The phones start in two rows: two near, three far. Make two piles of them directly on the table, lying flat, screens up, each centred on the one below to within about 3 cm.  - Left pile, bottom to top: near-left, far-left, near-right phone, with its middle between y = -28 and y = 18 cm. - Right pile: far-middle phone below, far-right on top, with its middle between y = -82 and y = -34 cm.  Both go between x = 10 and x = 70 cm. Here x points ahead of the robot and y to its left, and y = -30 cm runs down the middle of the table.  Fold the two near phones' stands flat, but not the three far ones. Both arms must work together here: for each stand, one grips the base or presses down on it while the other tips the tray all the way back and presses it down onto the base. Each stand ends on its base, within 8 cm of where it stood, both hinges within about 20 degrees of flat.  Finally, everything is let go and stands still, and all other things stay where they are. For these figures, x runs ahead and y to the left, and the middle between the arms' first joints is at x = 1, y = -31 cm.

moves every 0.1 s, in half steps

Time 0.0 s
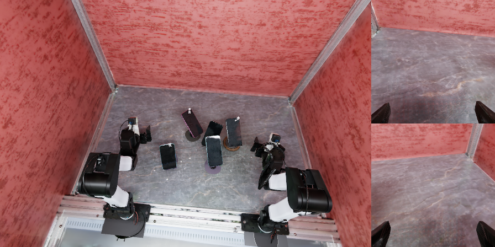C557 R605718367525527593597500474095 L445718385507534594600492496095

L505454490
L510406477
L526368456500496500500
L539356442500494502500
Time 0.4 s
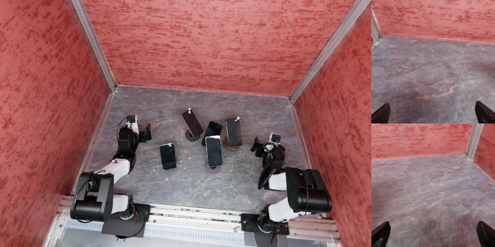C557 R605718367525527593597500474095 L449703381509531595599492493095

L542408432490488503500
L532466427478482506500
L524498428475478508500
L507500447481478508500
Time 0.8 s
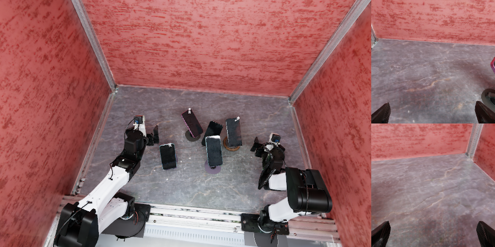C557 R605718367525527593597500474095 L459695371510535593599493493095

L505486447488476505500
L511478445494474505500
L526476433496476504500
L512472449500476502500
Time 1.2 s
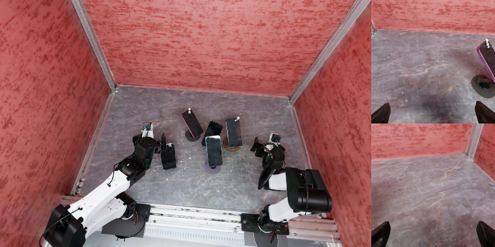C557 R605718367525527593597500474095 L468695360506542590600496495095

L502480452500470504500
L504488449500468504500
L521492438500472504500
L508492453500474504500
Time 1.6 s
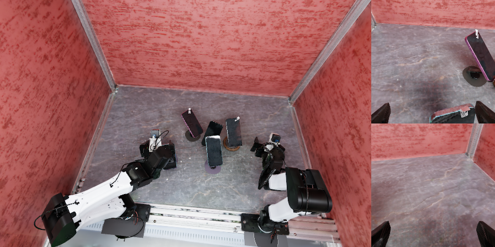C557 R605718367525527593597500474095 L475696351502545589600498499095

L500500456502470504500
L502506454502468504500
L515512446503472506500
L504506457505474506500
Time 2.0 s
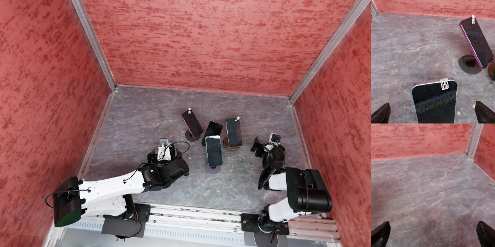C557 R605718367525527593597500474095 L482701342496549587600500505095

L489506471506474505500
L484506481508478503500
L489506487508482505500
L491504489508486505500
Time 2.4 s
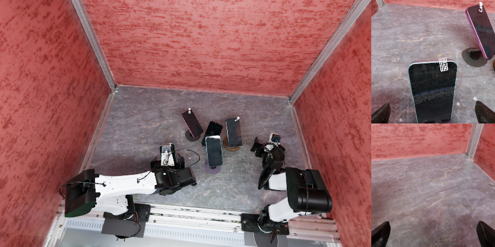C557 R605718367525527593597500474095 L483706338490551585599500512095

L493496493510488505500
L494492497511490507500
L494488499511492507500
L494488501511492509500
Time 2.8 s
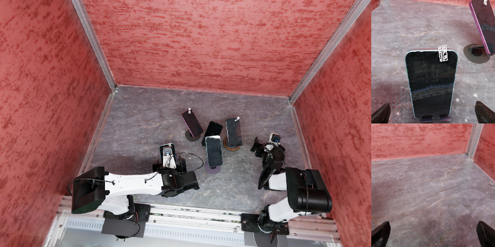C557 R605718367525527593597500474095 L485709336487552584599499516095

L494488499511494509500
L494488499511494511500
L492484501511496511500
L490478505511496511500
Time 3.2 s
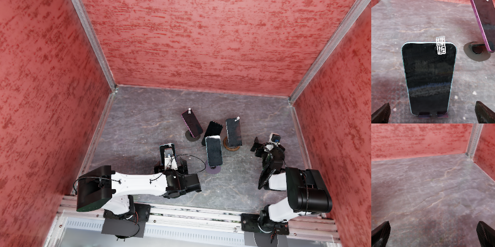C557 R605718367525527593597500474095 L486711335485553584598499518095

L488474505513498511500
L489474507513498511500
L487476507511498511500
L487476507511498513500
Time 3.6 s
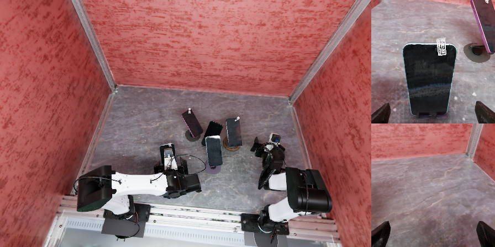C557 R605718367525527593597500474095 L486710336485551584598499519095

L488478505511500511500
L490484503509500509500
L492492503505500508500
L494496501
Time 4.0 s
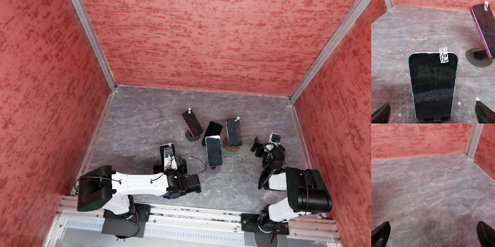C557 R605718367525527593597500474095 L484708336482547586598502519095

hold
hold
hold
hold
L500518518492498497500
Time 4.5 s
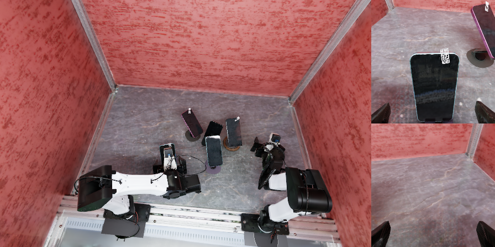C557 R605718367525527593597500474095 L484708336482547586598503519095

L497536536484494495500
L494548551484496495500
L494558551484502497500
L500560542486508499500
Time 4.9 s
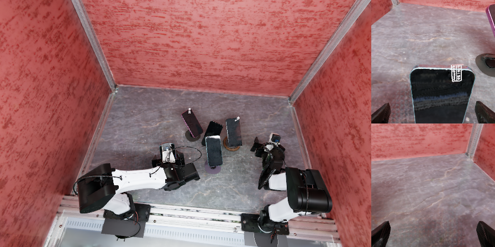C557 R605718367525527593597500474095 L481712344477549584597504525095

L507552538490510497500
L514538525492510495500
L515532515492510495500
L514524505492510495500
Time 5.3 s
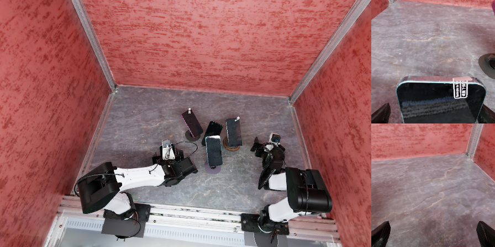C557 R605718367525527593597500474095 L481715349478550584597504523095

L510524501492508495500
L506524497492506497500
L504522496492506497500
L504522496492504497500
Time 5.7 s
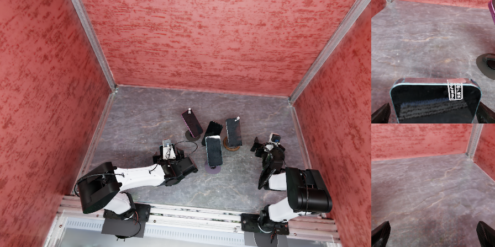C557 R605718367525527593597500474095 L482715349479551584597504522095

L502524496492504497500
L502518496494504497462
L502512498496502496461
L504506500498502498479
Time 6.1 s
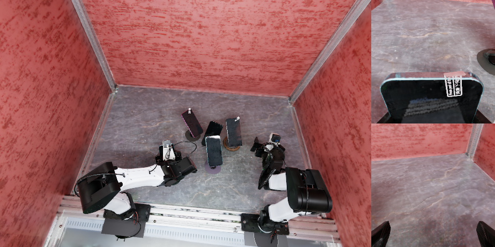C557 R605718367525527593597500474095 L482717349480553583598503521072

L502504500498502498486
L502504498498500498486
L502504498498500498486
L502476504
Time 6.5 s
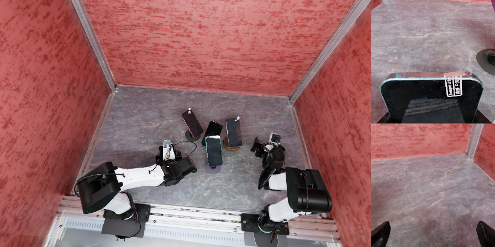C557 R605718367525527593597500474095 L482717349481553583598503521072

L503446512
L504426504500500496490
L508404495506500495490
L486396475498506498490
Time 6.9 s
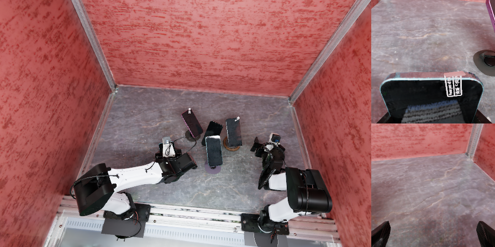C557 R605718367525527593597500474095 L482711349482557581598503519072

L458400455486512501490
L427428470478514504490
L411456494474516506490
L407482514473516510490
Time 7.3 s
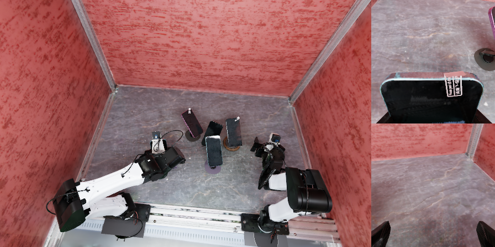C557 R605718367525527593597500474095 L472702346488566574599500516072

L437498509479518512490
L449508514479524512490
L452512524479528508490
L437510538478526506490
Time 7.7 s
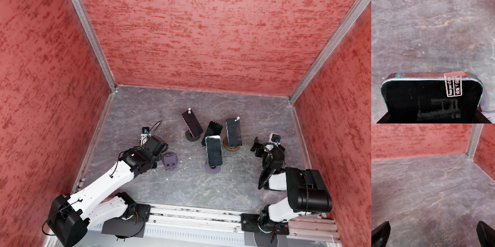C557 R605718367525527593597500474095 L461706347488576564599506511072

L463498533488524501490
L475496538490530499490
L474500548488530499490
L455504560486528499490
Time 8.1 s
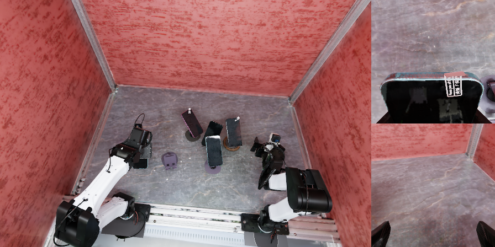C557 R605718367525527593597500474095 L449712350492586550600508503072

L471490557494526499490
L478478566500528496490
L474476576500528498490
L457486584496526498490
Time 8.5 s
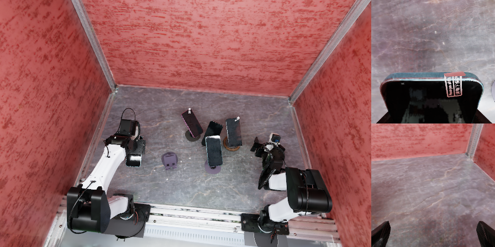C557 R605718367525527593597500474095 L442717356498592538600505494072

L466484571500522502490
L468488569498524502490
L464492573496524502490
L451500583490524503490
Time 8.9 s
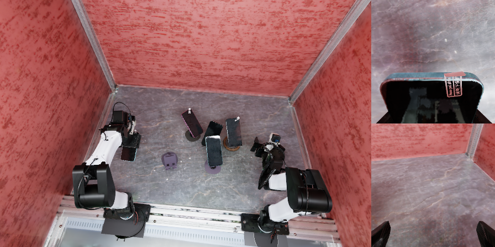C557 R605718367525527593597500474095 L435721364501595530599503486072

L457500564492518505490
L463504557490520505490
L465508557486522503490
L456516570482522504490
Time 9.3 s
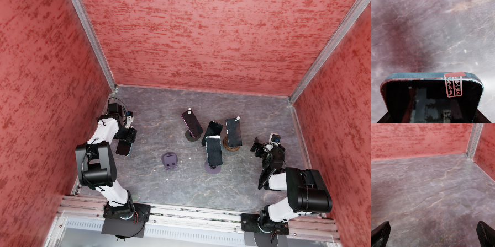C557 R605718367525527593597500474095 L428726373503598520598502478072

L463512555486516503490
L476514546484516503490
L485512539484516503490
L486514545484516503490
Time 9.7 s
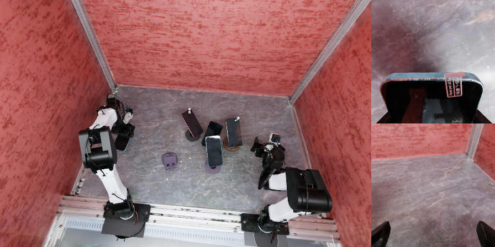C557 R605718367525527593597500474095 L424732381504599511596499471072

L485514539484512505490
L488502521488508505490
L491500509494506505490
L492500501498504504490
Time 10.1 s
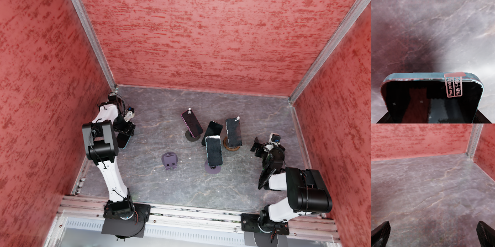C557 R605718367525527593597500474095 L423735384505600506594497467072

L492504501
L492510501
L492514501
L494518501
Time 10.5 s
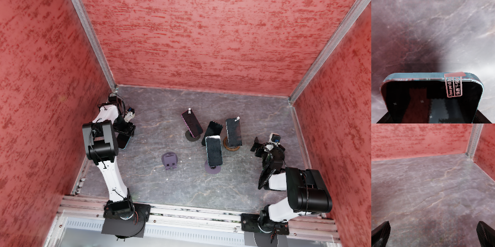C557 R605718367525527593597500474095 L423737384505600506594497466072

L492518501
L492516501
L492510503
L492504503
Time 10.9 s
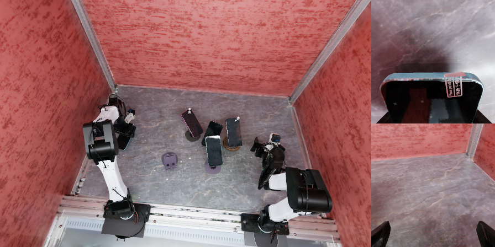C557 R605718367525527593597500474095 L423739384505600506594497466072

L492502503
L492502503
L492502503
L492502503
L494502503
L494502503
L494502503
L496502502
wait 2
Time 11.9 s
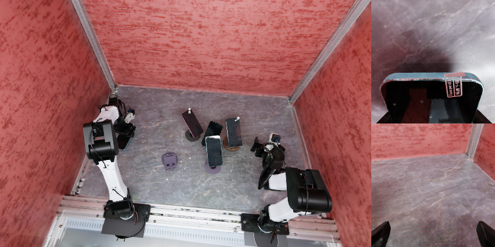C557 R605718367525527593597500474095 L423739384504600506594498466072

hold
L500500500498500500524
L500500500498500500524
L500498500498500500518
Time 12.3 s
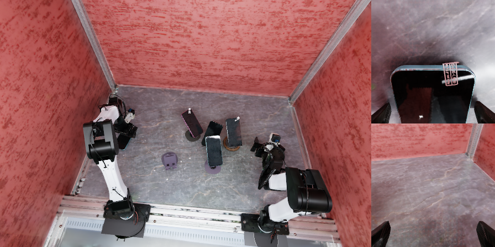C557 R605718367525527593597500474095 L422739385503600506594499466094

L502494496
L504480496
L504464496
L504442498
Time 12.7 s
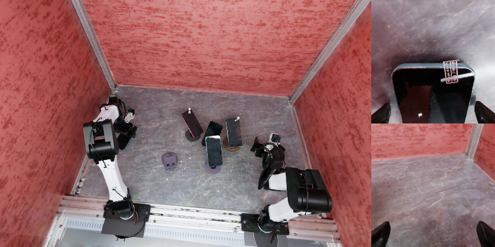C557 R605718367525527593597500474095 L422738385503600505594499466094

L504422500
L532400495510488499500
L559382489518476500500
L581384485524470500500
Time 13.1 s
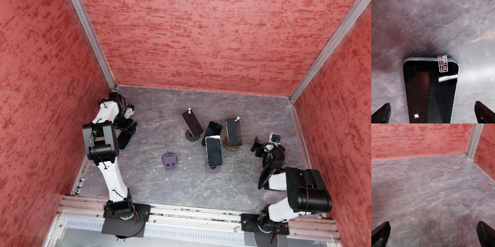C557 R605718367525527593597500474095 L426728386502600508596501471094

L593392486526468500500
L589418484524464498500
L555450487516470497500
L553458489516470497500
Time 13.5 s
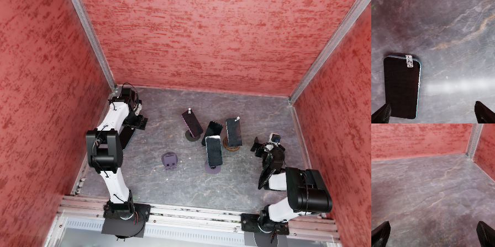C557 R605718367525527593597500474095 L439719385500599517598503481094

L560452495522468498500
L574442496526466500500
L560442499526474498500
L558442503528472498500
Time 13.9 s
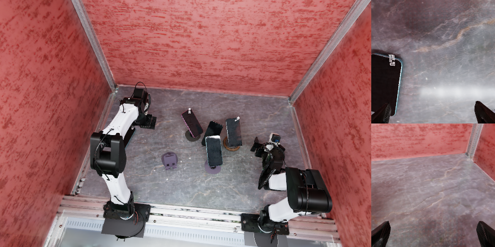C557 R605718367525527593597500474095 L451715384497597523599505491094

L556448501526468498500
L570448498528464500500
L558452497524474498500
L554446501528470498500
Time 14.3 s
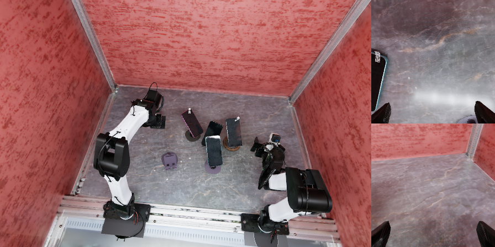C557 R605718367525527593597500474095 L461714383493596527600507499094

L554442503530466497500
L569436506534464497500
L559438507530474495500
L557440513532470495500
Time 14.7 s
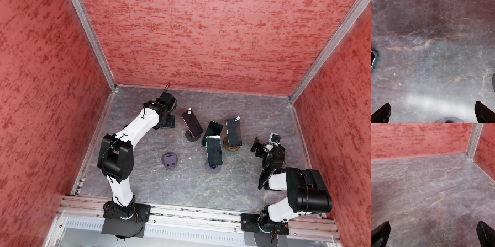C557 R605718367525527593597500474095 L472710383488593535599508512094

L555446513530466497500
L569450512530464497500
L555464505522474498500
L548472502520470500500
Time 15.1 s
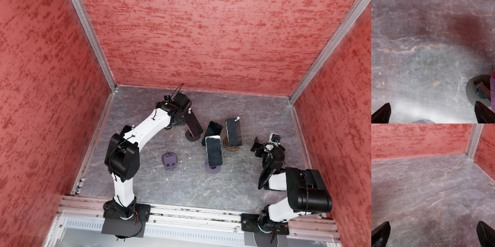C557 R605718367525527593597500474095 L484706384486589544598505521094

L548470500520466500500
L567464504526464500500
L550468498520474500500
L546472498520472500500
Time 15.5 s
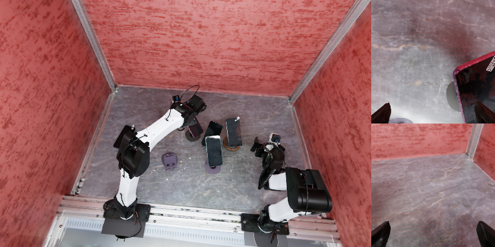C557 R605718367525527593597500474095 L495705385481585549595503532094

L542472502520468502500
L551472508522468502500
L544478498518474502500
L530486493516476505500
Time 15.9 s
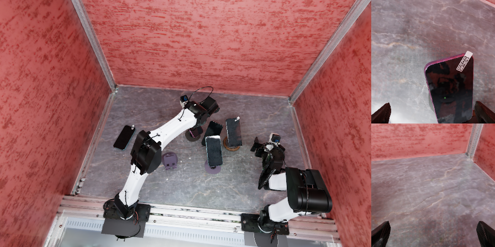C557 R605718367525527593597500474095 L506704387475581553590500543094

L514486501516476505500
L509488507516478505500
L505490506514480505500
L504488502512484505500
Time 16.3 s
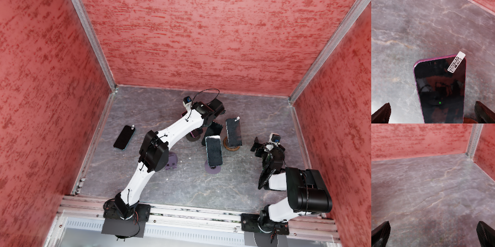C557 R605718367525527593597500474095 L510706389469578554586498551094

L506484499510488503500
L504482500510488503500
L502484500510490503500
L502486500510490505500
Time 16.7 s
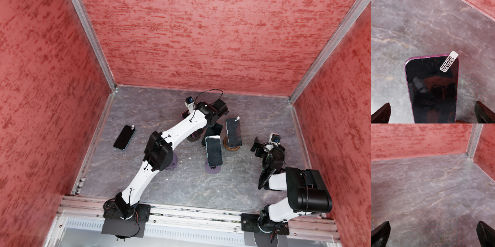C557 R605718367525527593597500474095 L512707390467577555584496555094

L500486496508492505500
L498482496508494505500
L492480495506496505500
L490478495506496503500
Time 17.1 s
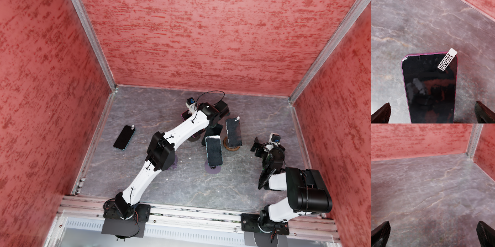C557 R605718367525527593597500474095 L513708390466576556583496556094

L492478497506496503500
L492478497506496503500
L494480497504498504500
L496486496
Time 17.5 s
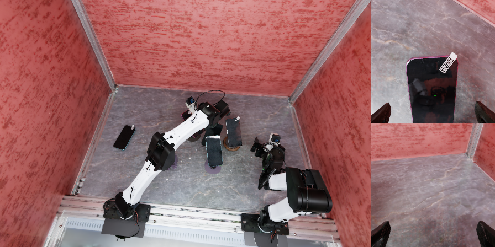C557 R605718367525527593597500474095 L512706390464574557582496557094

L498494496
L498496498
hold
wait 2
L497514512501500494500
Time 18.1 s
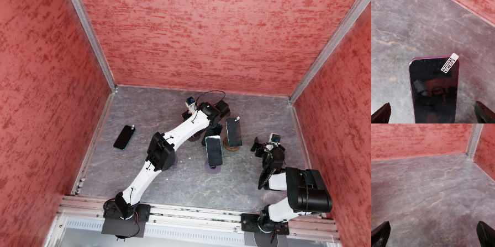C557 R605718367525527593597500474095 L512706389463574557582497557094

L490528525501498490500
L487542531501498490500
L485534539503500486500
L489520539505502486500
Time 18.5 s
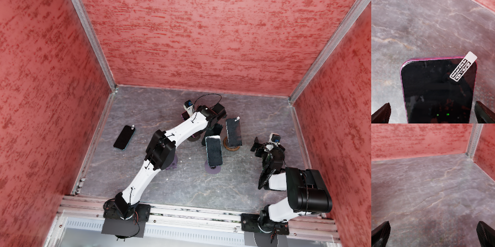C557 R605718367525527593597500474095 L509716392461574555581499559094

L497512534505504486500
L506496524505504484500
L509490515503504486500
L507484507501504486500
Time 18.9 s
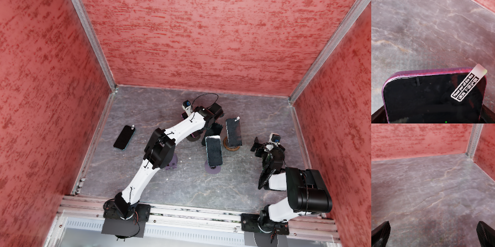C557 R605718367525527593597500474095 L508719396462573557581496559094

L505484506499504488500
L502484502499504490500
L502482502499502490500
L502484502499502490500
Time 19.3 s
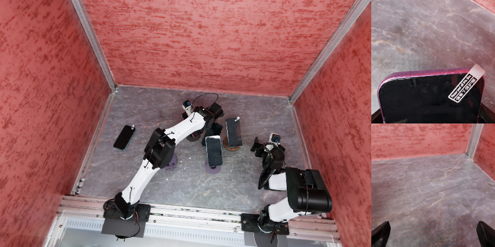C557 R605718367525527593597500474095 L509719396462573557581496559094

L502482502499502490500
L502482502499502490500
L502486500499502492500
L502496500500502496462
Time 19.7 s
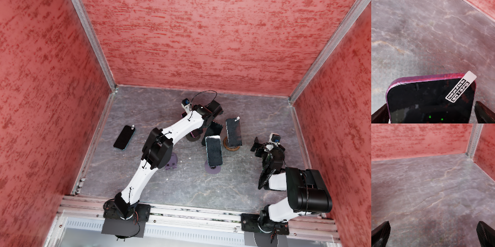C557 R605718367525527593597500474095 L509716396466575557581492558094

L502506498498502500462
L502508500498500500480
L502510498498500502486
L502508498498500502486
L500508498498500502486
L493488511
